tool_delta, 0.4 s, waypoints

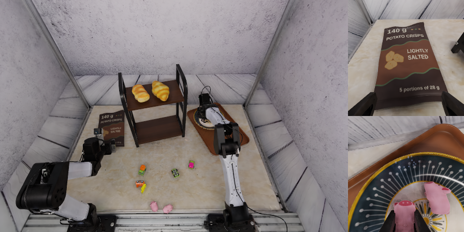R 198 843 752, 12 81 57, 98 1 -22, 21. L -396 800 515, -12 48 87, 99 4 11, 87. Camera 886, -1 75 66, 100 1 0

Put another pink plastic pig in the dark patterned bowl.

R506502505499504501496 L500500500
